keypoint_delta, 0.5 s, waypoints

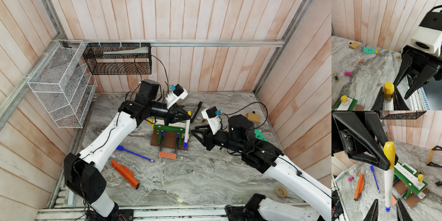R 120 590 378, -74 38 55, 65 25 71, 26. L 87 550 420, 95 30 -2, 7 -30 -95, 13. Camera 887, 0 78 63, 100 0 0

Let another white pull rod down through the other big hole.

R505502497499507494506509500 L500500500499504512501497488
